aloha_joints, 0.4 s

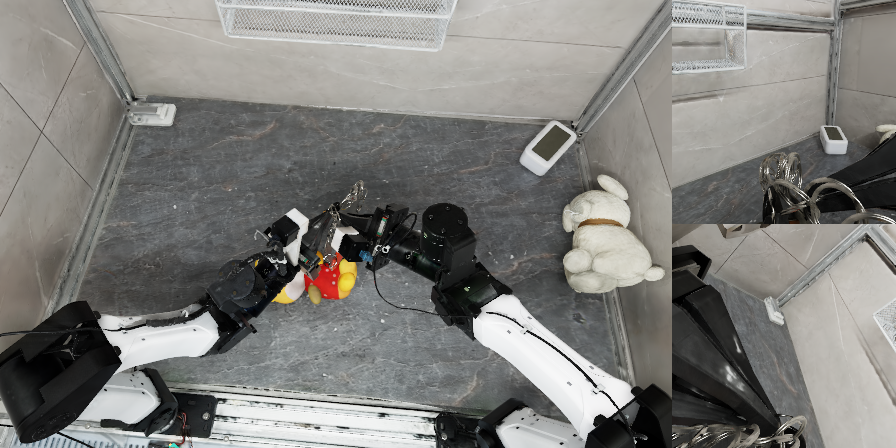R joints 36 75 47 15 -25 -51, 301 -8 272, 48 85 -19, 67 -22 70, 1. L joints -46 82 26 65 -9 4, 303 26 256, 79 -60 15, -60 -80 -3, 2. Camera -47 -12 924, 46 2 -89, 8 -100 1
[-0.811, 1.433, 0.462, 1.138, -0.158, 0.075, 0.02, 0.623, 1.301, 0.816, 0.268, -0.434, -0.896, 0.02]

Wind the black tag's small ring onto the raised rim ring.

[-0.811, 1.433, 0.462, 1.139, -0.159, 0.075, 0.00, 0.627, 1.302, 0.822, 0.282, -0.435, -0.905, 0.00]
